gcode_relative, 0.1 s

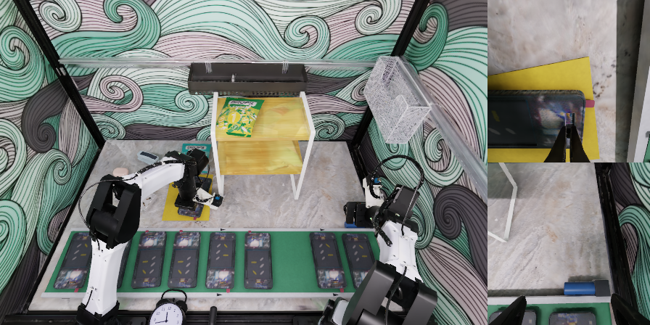R 315 -433 142, 69 1 -72, 0 -100 -1, 89. L 378 120 40, -1 2 -100, -98 20 2, 4. Camera -130 -60 887, 65 -1 -76, 0 -100 1

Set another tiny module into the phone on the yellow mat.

T1 G91 G1 X-0.2 Y-0.2 Z-0.4 A0.0 B0.0 C0.0 S89.5
T2 G91 G1 X-0.7 Y0.6 Z-3.1 A0.0 B0.0 C0.0 S1.3
